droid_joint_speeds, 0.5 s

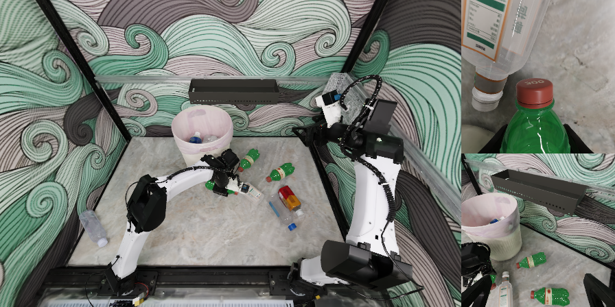R joints -20 88 106 -52 -50 -26, 392 -308 418, 77 53 -35, 57 -82 0, 94. L joints -42 131 109 -54 2 67, 361 -47 49, 16 -20 -97, -92 34 -22, 59. Camera -59 -63 801, 65 0 -76, 0 -100 0

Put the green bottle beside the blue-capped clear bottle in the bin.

[0.00, 0.00, 0.00, 0.00, 0.00, 0.00, 0.00, 0.00, 0.00, 0.01, -0.01, 0.00, 0.00, 0.49]
